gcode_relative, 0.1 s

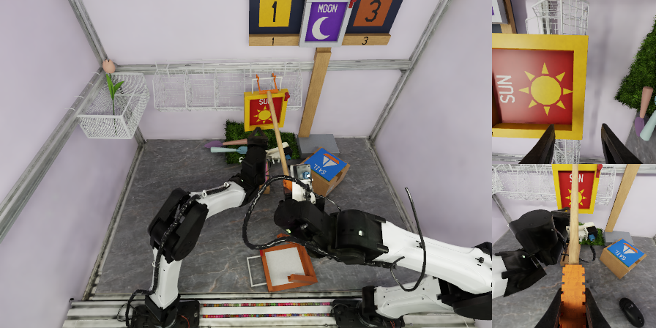R 225 -53 350, 91 13 -39, 14 -99 0, 21. L 507 15 273, 100 -7 2, 2 -1 -100, 49. Camera -117 64 877, 63 -1 -77, -1 -100 0

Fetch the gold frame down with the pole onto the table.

T1 G91 G1 X0.0 Y0.0 Z0.0 A0.0 B0.0 C0.0 S0.0
T2 G91 G1 X5.2 Y-0.2 Z1.7 A0.1 B-0.2 C-0.1 S49.9
